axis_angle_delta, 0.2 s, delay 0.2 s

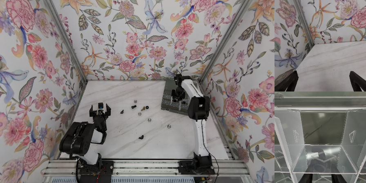R 486 -267 45, 1 -1 -100, -27 -96 1, 32. L 361 329 143, 96 29 -5, 27 -94 -23, 95. Camera -126 57 890, 64 0 -77, 0 -100 0

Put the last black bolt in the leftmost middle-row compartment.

right position: -0.4 2.8 8.2; rotation: 0.24 -0.53 0.81 14.8; gripper: 5.2
left position: 0.0 0.0 0.0; rotation: -0.47 -0.79 -0.40 0.1
